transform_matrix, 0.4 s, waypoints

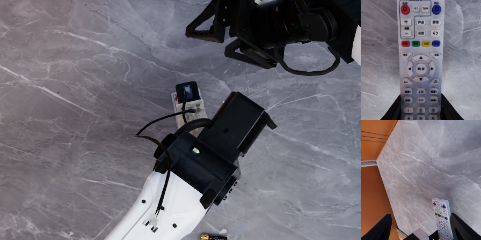R 440 -152 172, 37 60 -71, -28 -65 -70, 75. L 304 -84 65, 31 -10 -95, -14 -99 7, 48. Camera 150 -3 768, 30 -10 -95, -32 -95 0
right matrix: 0.888 -0.279 0.367 0.440 -0.455 -0.654 0.605 -0.152 0.071 -0.704 -0.707 0.172; gripper: 0.075
left matrix: 0.942 -0.136 0.307 0.304 -0.108 -0.989 -0.105 -0.084 0.318 0.065 -0.946 0.065; gripper: 0.048

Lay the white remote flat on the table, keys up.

right matrix: 0.883 -0.210 0.420 0.449 -0.441 -0.679 0.588 -0.158 0.161 -0.704 -0.692 0.182; gripper: 0.076
left matrix: 0.957 -0.066 0.282 0.298 -0.069 -0.998 0.001 -0.065 0.281 -0.021 -0.959 0.041; gripper: 0.005
